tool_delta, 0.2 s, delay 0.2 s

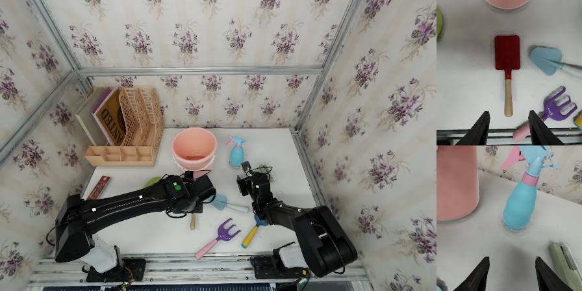R 124 769 479, -24 43 87, 92 -18 34, 54. L -101 730 319, 0 94 33, 100 -1 2, 47. Camera 875, 0 76 65, 100 -1 0

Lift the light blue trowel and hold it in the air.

R476464483522458476499 L501491498499501503501
